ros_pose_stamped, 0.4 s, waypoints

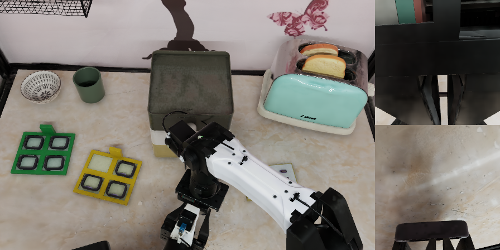R 270 -38 89, -18 5 -98, -43 -90 3, 9. L 269 -33 84, 90 -41 -12, -42 -91 -2, 49. Camera 5 0 867, 54 -1 -84, 1 -100 2
right_pose: {position: {x: 0.2703, y: -0.0379, z: 0.0890}, orientation: {x: -0.971, y: 0.219, z: 0.094, w: 0.006}}
right_gripper: {position: 0.0089}
left_pose: {position: {x: 0.2693, y: -0.0331, z: 0.0841}, orientation: {x: 0.731, y: -0.166, z: 0.648, w: 0.135}}
left_gripper: {position: 0.0493}

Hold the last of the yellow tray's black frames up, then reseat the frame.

right_pose: {position: {x: 0.2730, y: -0.0353, z: 0.0937}, orientation: {x: -0.972, y: 0.218, z: 0.087, w: 0.016}}
right_gripper: {position: 0.0079}
left_pose: {position: {x: 0.2694, y: -0.0332, z: 0.0839}, orientation: {x: 0.731, y: -0.166, z: 0.648, w: 0.135}}
left_gripper: {position: 0.0340}
